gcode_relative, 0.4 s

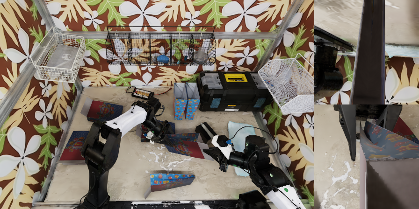R 187 -139 202, 45 81 -39, 87 -49 0, 2. L 265 -10 135, -39 -73 -56, 91 -39 -14, 40. Camera -107 68 878, 62 -1 -78, -1 -100 0

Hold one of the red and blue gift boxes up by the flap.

T1 G91 G1 X0.2 Y0.1 Z1.1 A0.0 B0.0 C0.0 S0.0
T2 G91 G1 X0.2 Y0.2 Z0.1 A0.1 B0.0 C0.1 S30.6
